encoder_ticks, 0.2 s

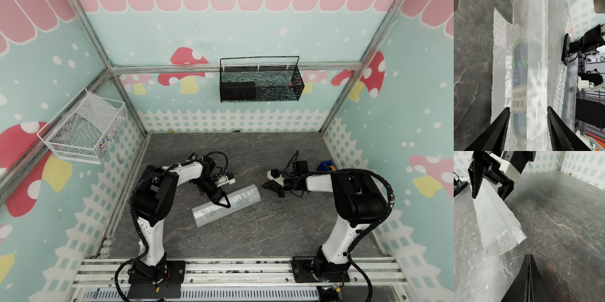R joints 2 110 48 -2 -62 -60, 339 -141 40, 16 89 -42, 98 -19 -2, 0. L joints -25 118 74 -54 50 34, 253 49 46, -40 -67 -63, -65 -28 71, 55. Camera -58 45 796, 63 0 -77, -1 -100 0
2070,3302,2597,2030,1340,1370,0,1763,3385,2891,1431,2620,2437,55

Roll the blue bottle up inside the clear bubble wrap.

2070,3302,2597,2030,1340,1370,0,1758,3391,2890,1417,2605,2436,42
